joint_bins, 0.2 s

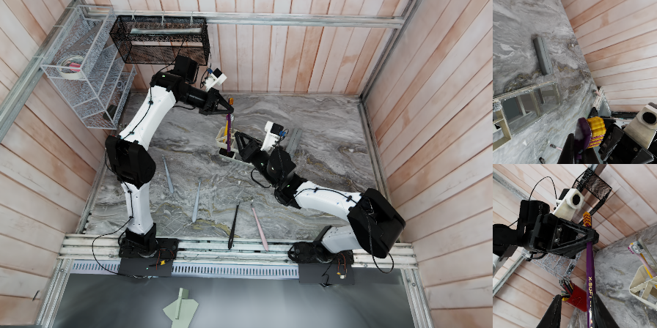R joints 48 75 35 45 9 53, 297 -12 276, 77 63 8, 42 -41 -81, 29. L joints -18 117 121 -64 57 -11, 401 30 281, 0 -88 -48, -40 -44 80, 7. Camera -198 -47 961, 50 2 -87, 3 -100 0

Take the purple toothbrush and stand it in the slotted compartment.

133 114 142 71 134 134 75 125 114 111 151 106 124 0
